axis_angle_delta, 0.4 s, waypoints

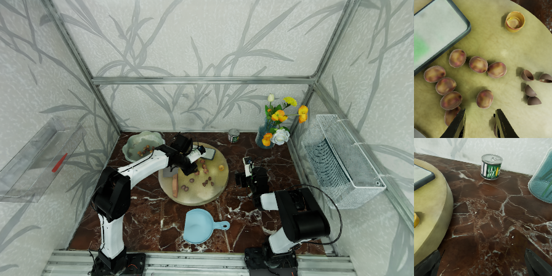R 375 -261 77, 87 12 -47, 18 -98 8, 97. L 385 3 105, 24 -40 -88, -85 -53 1, 35. Camera -112 -62 888, 67 -1 -75, -3 -100 -2

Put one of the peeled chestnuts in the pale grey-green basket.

right position: 0.0 0.0 0.0
left position: 0.1 -1.1 -1.1; rotation: -0.79 -0.37 0.49 0.3; gripper: 3.4
